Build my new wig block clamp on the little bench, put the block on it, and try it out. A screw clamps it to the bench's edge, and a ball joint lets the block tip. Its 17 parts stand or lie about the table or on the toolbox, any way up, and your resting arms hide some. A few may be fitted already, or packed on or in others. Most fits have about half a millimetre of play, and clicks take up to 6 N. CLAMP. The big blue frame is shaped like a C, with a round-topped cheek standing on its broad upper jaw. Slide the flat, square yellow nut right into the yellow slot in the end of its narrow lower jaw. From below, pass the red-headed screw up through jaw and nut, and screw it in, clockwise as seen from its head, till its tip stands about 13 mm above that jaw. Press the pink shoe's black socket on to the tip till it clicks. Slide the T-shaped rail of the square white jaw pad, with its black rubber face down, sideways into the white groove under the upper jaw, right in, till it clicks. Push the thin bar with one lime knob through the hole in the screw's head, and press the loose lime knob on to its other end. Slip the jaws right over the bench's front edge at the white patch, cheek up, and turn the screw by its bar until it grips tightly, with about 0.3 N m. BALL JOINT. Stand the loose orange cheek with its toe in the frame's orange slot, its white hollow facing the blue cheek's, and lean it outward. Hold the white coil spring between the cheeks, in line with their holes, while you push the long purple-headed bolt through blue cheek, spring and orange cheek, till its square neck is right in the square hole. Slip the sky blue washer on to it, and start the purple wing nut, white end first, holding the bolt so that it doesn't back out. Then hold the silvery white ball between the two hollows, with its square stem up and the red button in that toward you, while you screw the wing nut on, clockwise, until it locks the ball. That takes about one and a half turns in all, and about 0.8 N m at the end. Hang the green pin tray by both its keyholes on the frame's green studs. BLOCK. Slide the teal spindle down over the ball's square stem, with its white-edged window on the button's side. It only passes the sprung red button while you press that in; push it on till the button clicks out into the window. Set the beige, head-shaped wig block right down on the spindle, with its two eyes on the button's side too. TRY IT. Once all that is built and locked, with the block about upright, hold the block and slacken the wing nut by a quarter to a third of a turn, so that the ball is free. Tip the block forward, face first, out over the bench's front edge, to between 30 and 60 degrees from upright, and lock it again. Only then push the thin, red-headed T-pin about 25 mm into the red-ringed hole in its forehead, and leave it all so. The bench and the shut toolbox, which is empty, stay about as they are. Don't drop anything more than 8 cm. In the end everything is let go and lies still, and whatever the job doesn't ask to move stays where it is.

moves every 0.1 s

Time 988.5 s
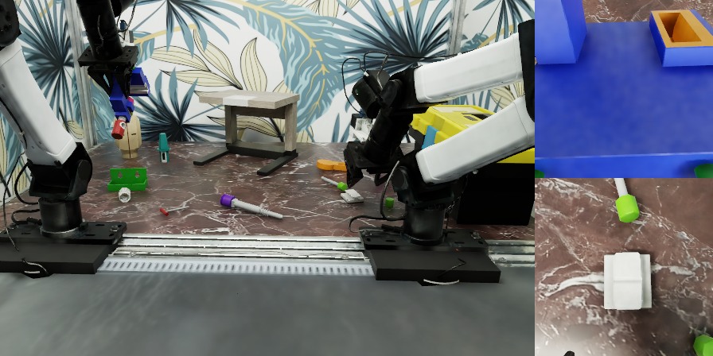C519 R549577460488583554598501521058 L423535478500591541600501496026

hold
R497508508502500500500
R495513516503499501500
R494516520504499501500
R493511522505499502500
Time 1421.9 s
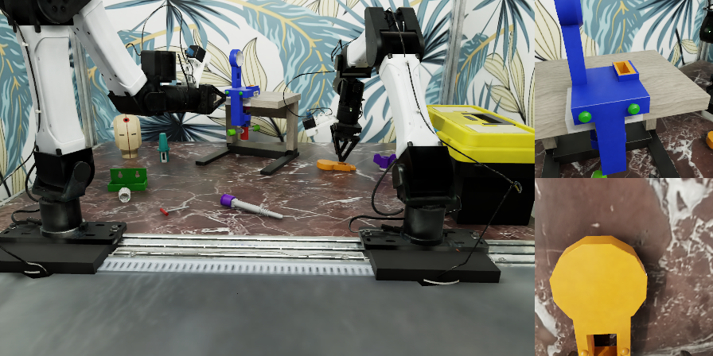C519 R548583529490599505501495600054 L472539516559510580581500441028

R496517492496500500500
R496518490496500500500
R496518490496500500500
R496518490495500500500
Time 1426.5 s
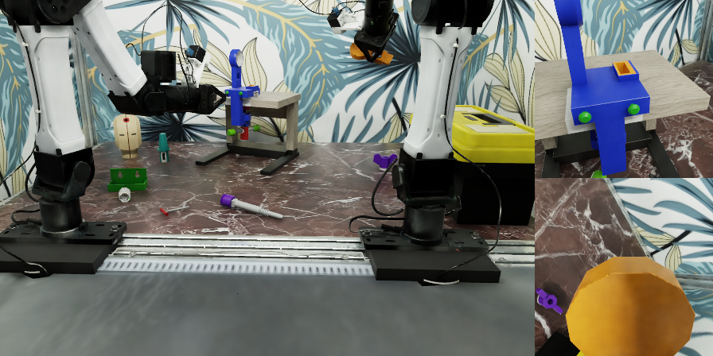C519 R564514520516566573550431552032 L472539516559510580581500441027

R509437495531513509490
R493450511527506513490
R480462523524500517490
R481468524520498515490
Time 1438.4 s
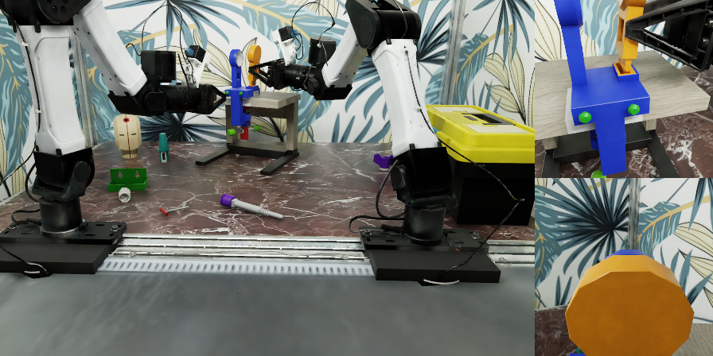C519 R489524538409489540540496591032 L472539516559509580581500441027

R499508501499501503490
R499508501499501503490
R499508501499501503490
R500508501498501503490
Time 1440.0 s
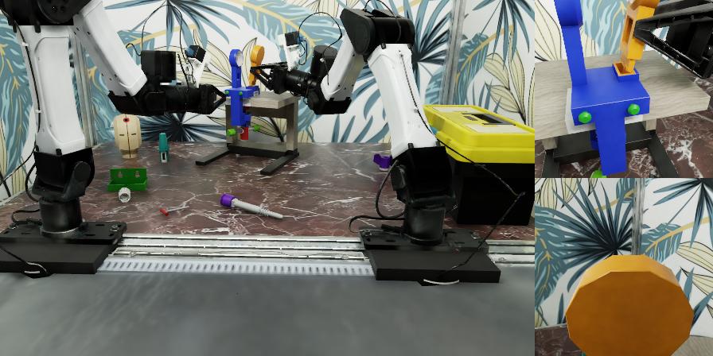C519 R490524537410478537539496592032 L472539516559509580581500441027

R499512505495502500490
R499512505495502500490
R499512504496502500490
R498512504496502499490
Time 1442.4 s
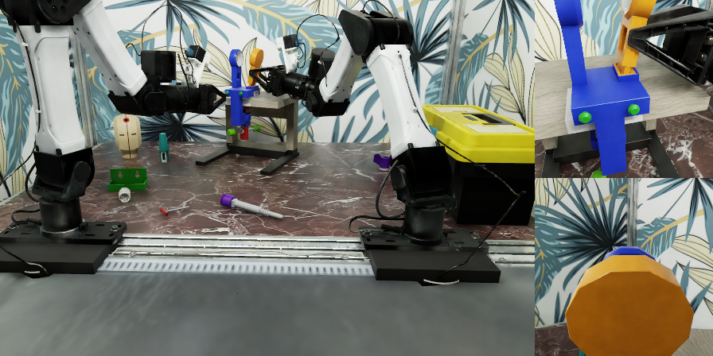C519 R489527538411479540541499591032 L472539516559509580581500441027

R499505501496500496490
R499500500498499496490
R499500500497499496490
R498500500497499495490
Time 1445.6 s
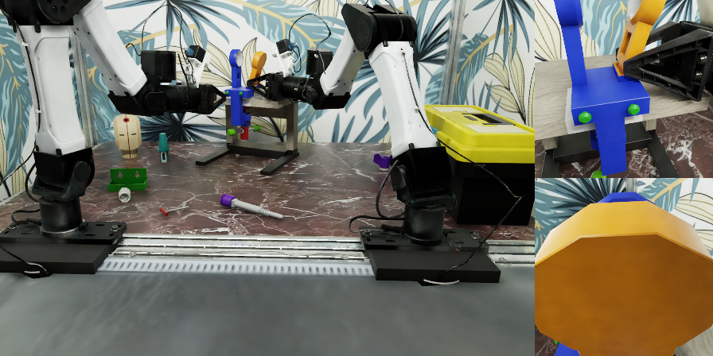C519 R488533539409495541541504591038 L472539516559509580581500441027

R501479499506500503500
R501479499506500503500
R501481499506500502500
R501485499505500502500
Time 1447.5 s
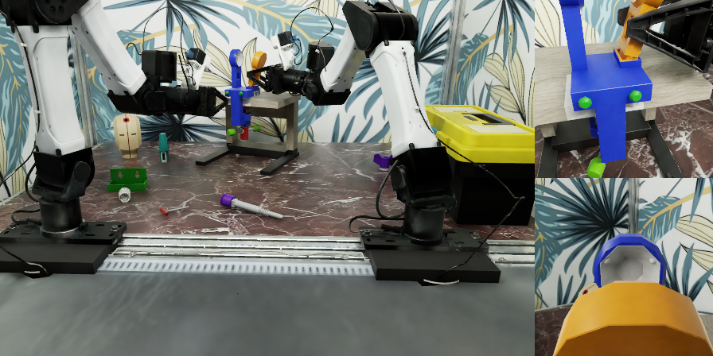C519 R488527538409490540541500591038 L471542516558514580581498442045

R500502500 L477527496474489502500
R500502500 L473526494472487502500
R500502500 L471528492471486502500
R500502500 L469530486471486503500
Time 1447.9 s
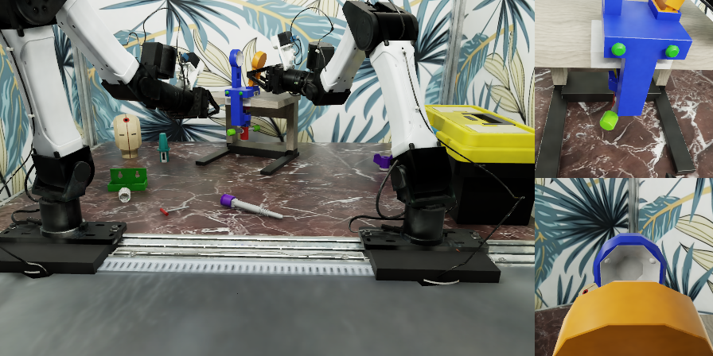C519 R488527538409490540541500591038 L466548514550534580586486452045

L468531482471485504500
L466530478472485504500
L465527475473484504500
L463527472473483505500
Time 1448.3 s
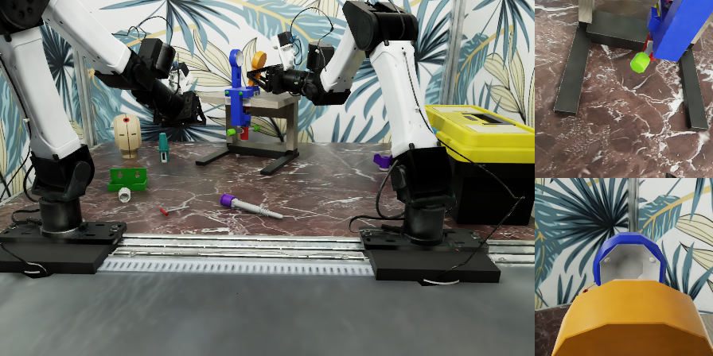C519 R488528538409490541541500591038 L456556507537557573593478470045

L462527468473483505500
L462528466475483506500
L462529464476483507500
L470523471481486506500
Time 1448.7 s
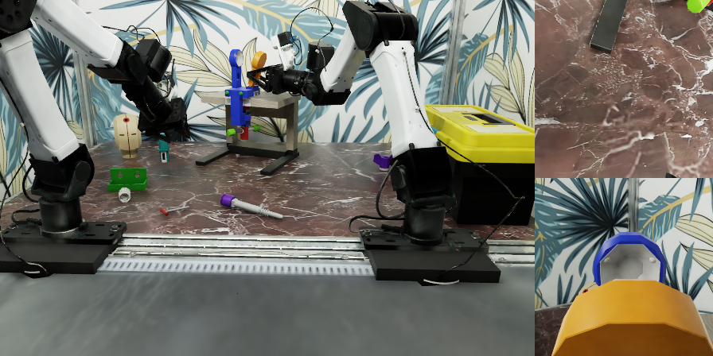C519 R488528538409490541541500591038 L447563499525574563597478488045

L469523470481486506500
L467523468481485506500
L470519471484487506500
L469519467484487507500
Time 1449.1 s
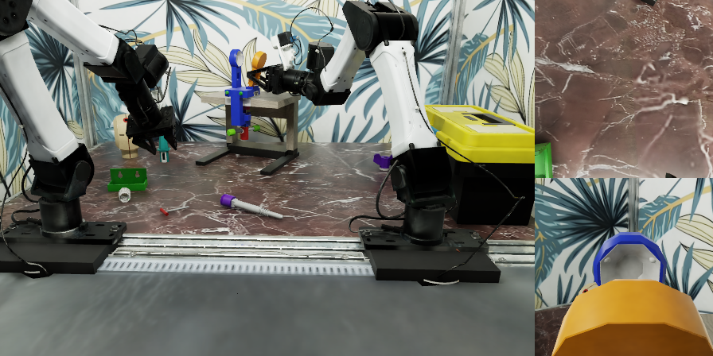C519 R488528538409490541541500591038 L440568491516583553598481502045

L468520462482486508500
L469519464483487508500
L467521459482486509500
L465521456481485510500
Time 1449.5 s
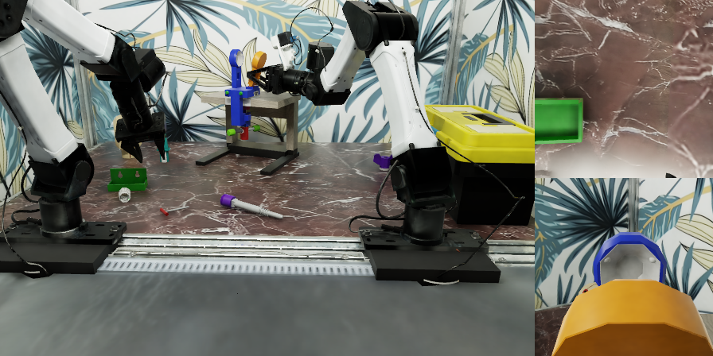C519 R488528538409490541541500591038 L434571483507590544598486514045

L467519458483487509500
L465518455482486510500
L463517451481485511500
L468515456483487510500
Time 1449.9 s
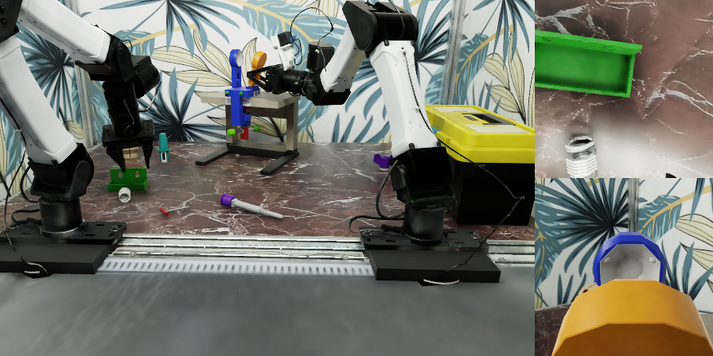C519 R488528538409490541541500591038 L427574474497595532596494526045

R500501500500500500521 L476512468487490508500
R500501500500500500521 L484508479492494506500
R509499496500500500511 L487507485494496504500
R518497492 L489506487495497504500
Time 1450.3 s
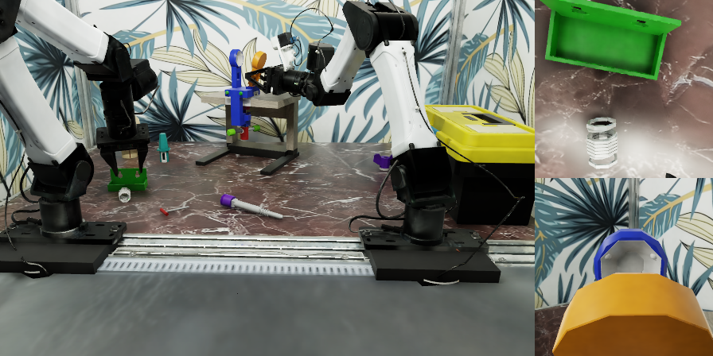C519 R489529538409491540541501591058 L425575471494596528595497531045

R517495492 L489506487495497504500
R520486493503500501500 L490506487495498504500
R517482492504500502500 L490506487495498504500
R516484491503499501500 L490506487495498504500
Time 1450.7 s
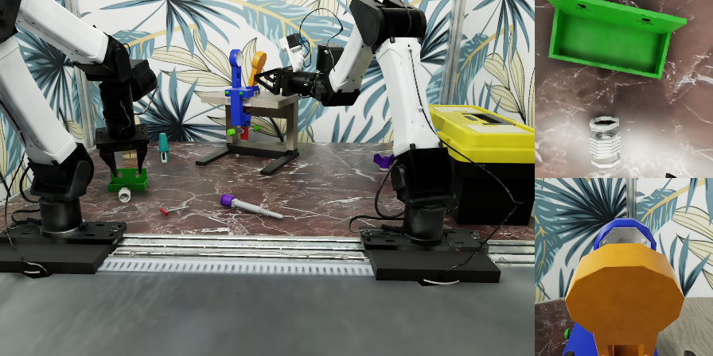C519 R494529536409492541541501591058 L424575471494596528595497531045

R514485492503499501500 L491505488495498504500
R513486493 L493503492497498503500
R511489494 L496502496
R510490494 L498501498
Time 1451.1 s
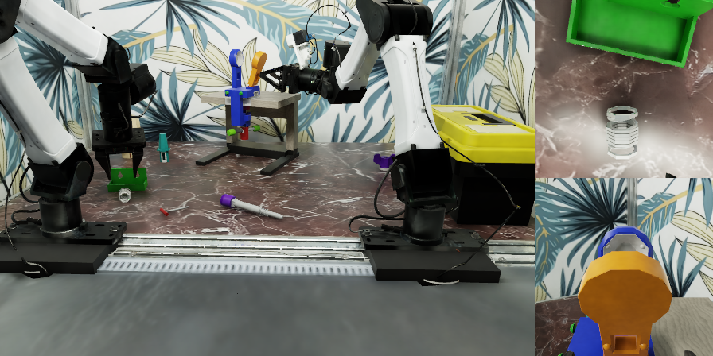C519 R498527535409492541541500591058 L422576468490597524594501533045

R510490495
R510489494501501502500
R508489496
R505489497
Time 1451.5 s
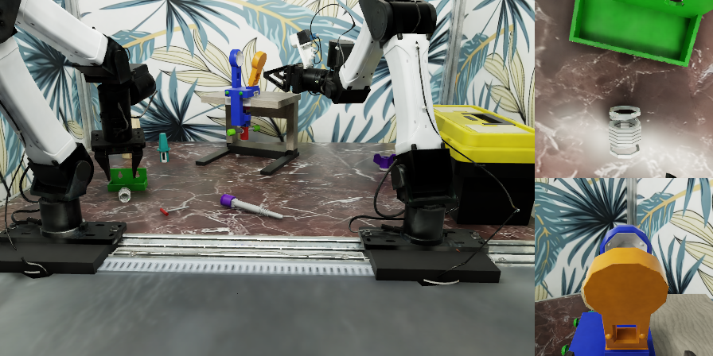C519 R500527533409492541541501591058 L422577468490597524594502533045

R503489498
R503491499
R503491499
R503492499
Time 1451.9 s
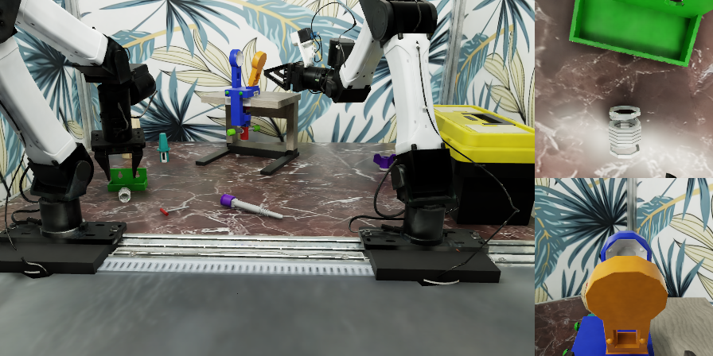C519 R501525533409491541541500591058 L422577468490597524594502533045

R502494499
R501497499
hold
hold
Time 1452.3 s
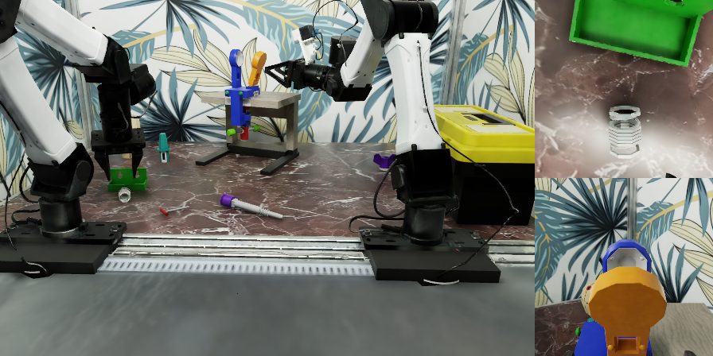C519 R501524533409490541541500591058 L422577468490597524594502533045

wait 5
L501510507502500499500
L502518513503500498500
L502524515504500498500
L503522517504501497500
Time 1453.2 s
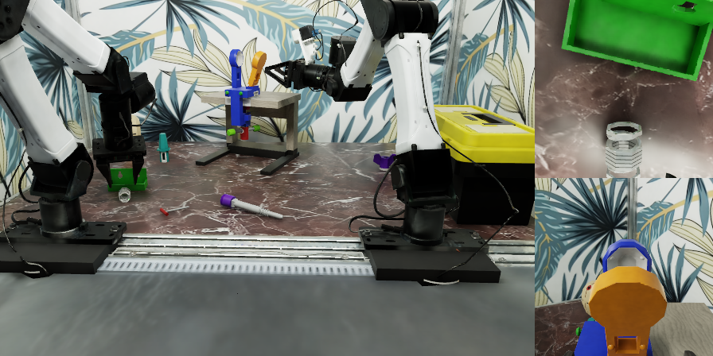C519 R501524533409490541541500591058 L421582469490596525594501535045

L504513515505502497500
L503510511503502498500
L503510505500503499500
L501512500498502500500
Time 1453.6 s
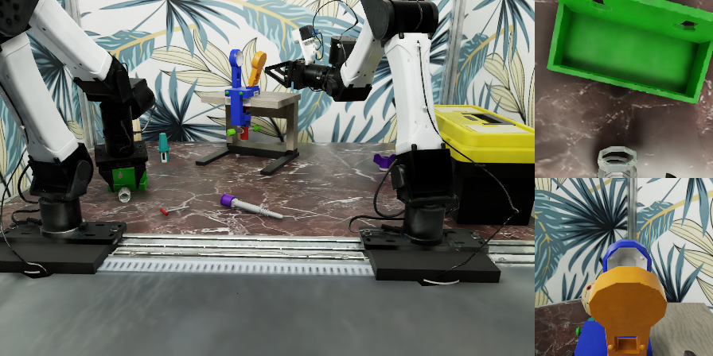C519 R501524533409490541541500591058 L421585472491595528594499535045

L500513498497502500500
L500511498497502500500
L499511498497502500500
L499511497496502500500
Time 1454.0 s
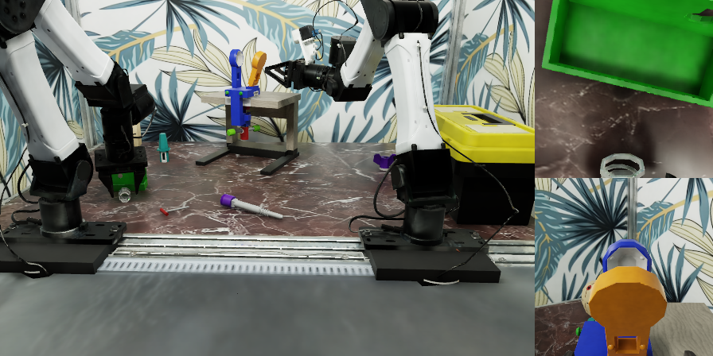C519 R501524533409490541541500591058 L421588472490596526594501535045

L500509497497502500500
L501506497497502499500
L502504498
L502504498
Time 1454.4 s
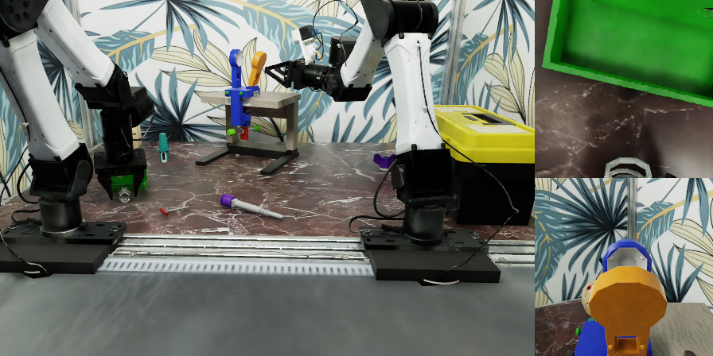C519 R501524533409490541541500591058 L420589471489596525594501535045

L502504498
L502504498
L502503498
L502502498
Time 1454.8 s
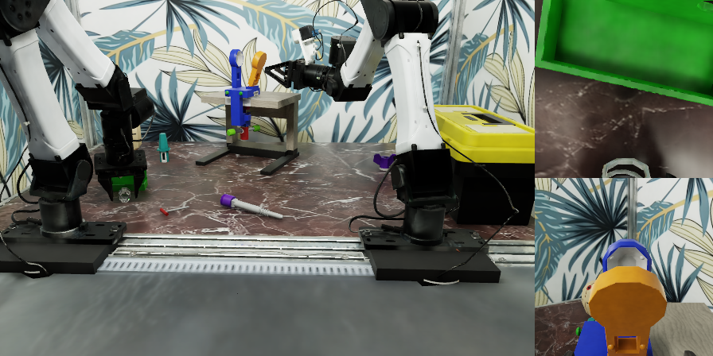C519 R501524533409490541541500591058 L421590471490597524594501534045

hold
hold
L500501499500500501460
L500501499500500501460
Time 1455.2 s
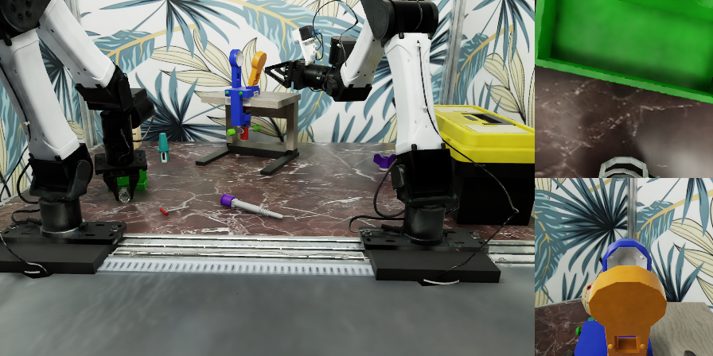C519 R501524533409490541541500591058 L421590471491597524594501533024

L499500500500500501476
L498500500500499501477
L499500500500499501477
L499500500500500501477
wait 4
L499491496498500501490
L499483491496501502490
L508472497496505501490
L518462507500509500490
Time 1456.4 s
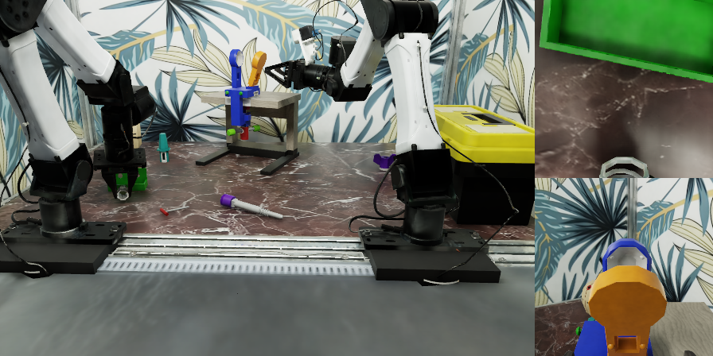C519 R501524533409490541541500591058 L422586470490597520595504531024

L528463516502513498490
L534468516502515498490
L531477513501515499490
L534482511500516499490
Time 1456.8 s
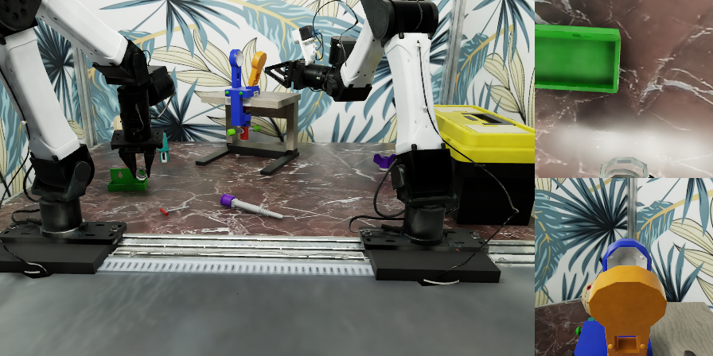C519 R501524533409490541541500591058 L432578475494597524599502516024

L537483510500517498490
L537484510500517498490
L540488511501517497490
L543493511501517497490
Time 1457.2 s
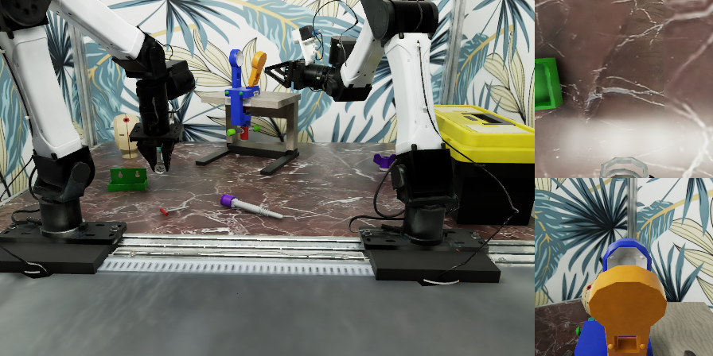C519 R501524533409490541541500591058 L442576478497597525600504499024

L544496511501517496490
L548499511502518495490
L550501512502518495490
L551503511502518495490
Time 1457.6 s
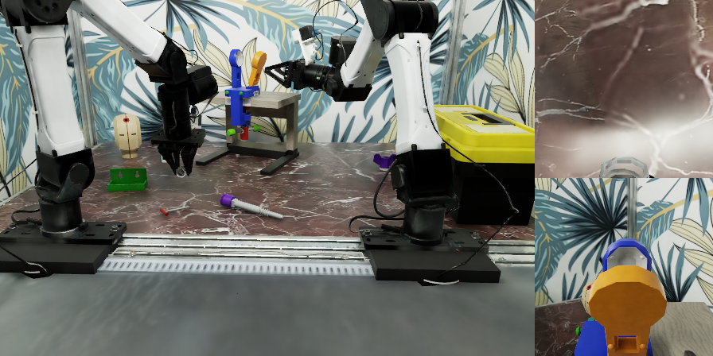C519 R501524533409490541541500591058 L454579480500597524598504482024

L551505510502517494490
L547505508503515493490
L544503508503514493490
L537500507503511493490
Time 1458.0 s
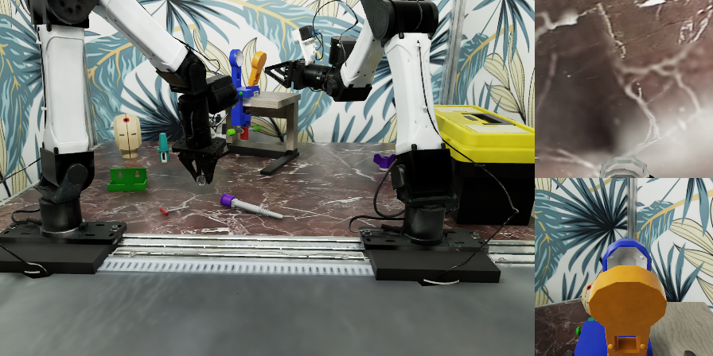C519 R501524533409490541541500591058 L464583480504597524595504469024

L529501507502508494490
L522503506502506494490
L518505505501505495490
L516504503500504496490
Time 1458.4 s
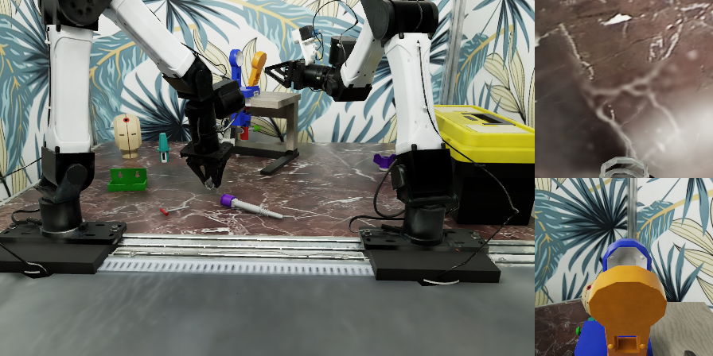C519 R501524533409490541541500591058 L469586482506597525593503464024

L512505501500503496490
L510504499499503497490
L508504498499502497490
L506505496498502498490
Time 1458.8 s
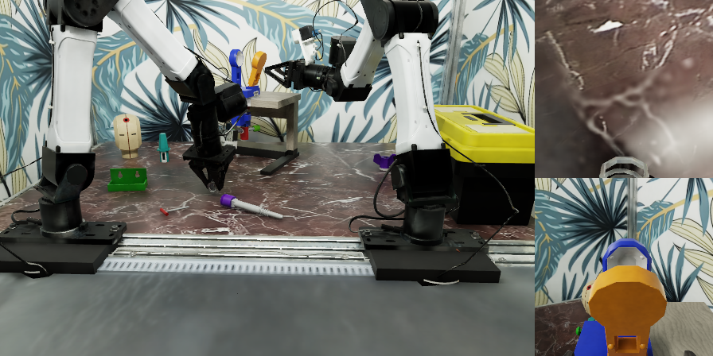C519 R501524533409490541541500591058 L470588482507596525593503463024

L505505495498502498490
L504505496498502498490
L504503496498502498490
L505502497498502498490
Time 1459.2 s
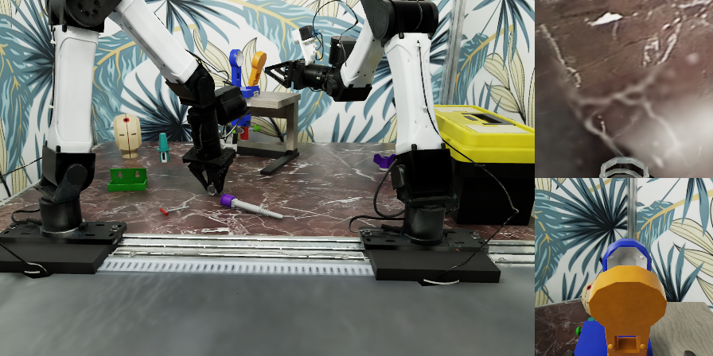C519 R501524533409490541541500591058 L470589482507597525593503463024

L505501497498502498490
L505501497498502498490
L505500497498502498490
L506500497498502497490
L505500497499502498490
L504500498
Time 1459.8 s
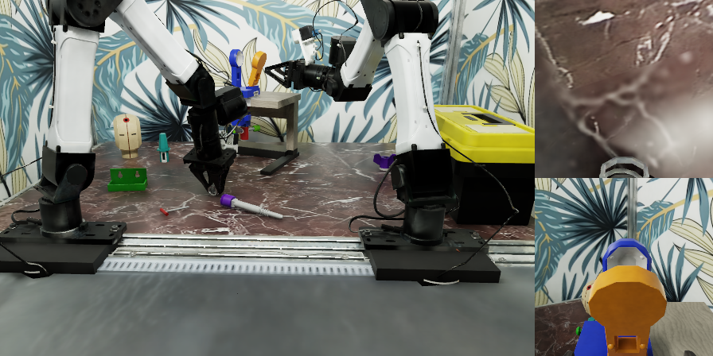C519 R501524533409490541541500591058 L471590481508597524592502462024

L503500498
hold
hold
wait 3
L499500501500500500522
